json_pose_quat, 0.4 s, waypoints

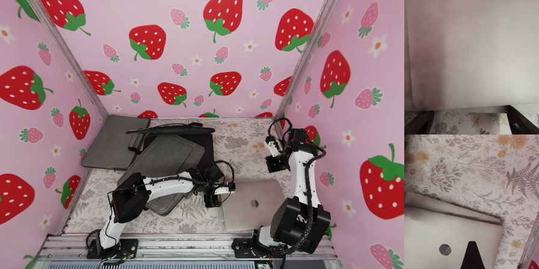R 296 -379 170, 32 17 -93, 26 -96 -8, 0. L 211 -148 25, 0 -44 -90, -100 -1 1, 87. Camera -92 -88 879, 63 1 -78, 0 -100 -2
{"right": {"position": [0.296, -0.379, 0.170], "rotation": [0.064, -0.976, -0.120, -0.172], "gripper": 0.000}, "left": {"position": [0.211, -0.148, 0.025], "rotation": [0.161, 0.693, -0.686, 0.156], "gripper": 0.087}}

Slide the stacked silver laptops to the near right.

{"right": {"rotation": [0.065, -0.977, -0.113, -0.169]}, "left": {"position": [0.209, -0.149, 0.026], "rotation": [0.166, 0.690, -0.688, 0.153], "gripper": 0.088}}
